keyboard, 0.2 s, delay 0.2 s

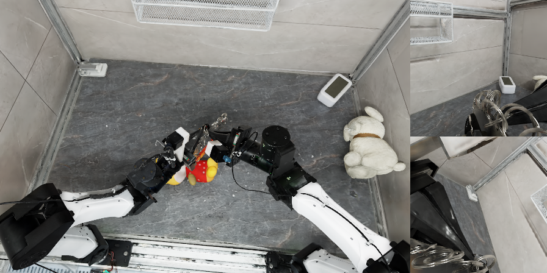R 28 645 340, -83 17 54, 27 -71 65, 2. L -7 667 351, 67 -15 73, 74 3 -67, 2. Camera 924, 1 89 46, 100 -1 0

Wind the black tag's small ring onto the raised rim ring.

R> a3 w1 x2 L> d1 r1 x2
